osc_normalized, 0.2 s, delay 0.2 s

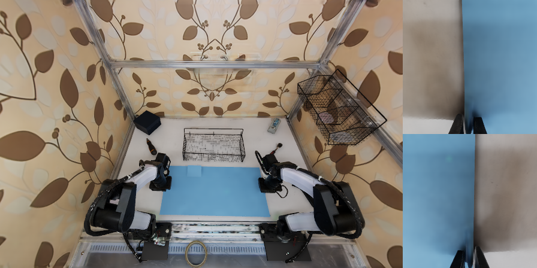R 191 -266 15, 1 1 -100, -1 -100 -1, 8. L 198 265 15, 2 -1 -100, -1 -100 1, 8. Camera -134 60 880, 63 1 -77, 1 -100 0

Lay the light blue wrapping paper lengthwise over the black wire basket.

[0.005, 0.000, 0.276, 0.006, -0.067, -0.006, 1.00, 0.006, -0.002, 0.273, -0.002, -0.074, 0.004, 1.00]
